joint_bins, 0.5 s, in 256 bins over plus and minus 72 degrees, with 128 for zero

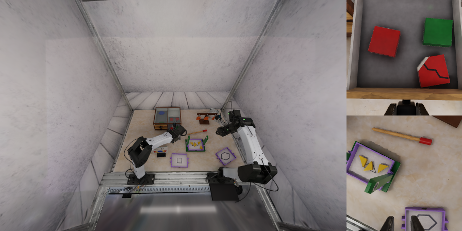R joints -6 77 84 -80 -14 -29, 269 -293 247, 31 21 -93, 43 -90 -7, 20. L joints -48 104 72 -35 -24 -43, 329 46 98, 56 1 -83, 0 -100 -1, 20. Camera -117 59 902, 65 -1 -76, -1 -100 0

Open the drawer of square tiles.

99 92 95 156 132 145 60 128 128 129 127 128 128 25
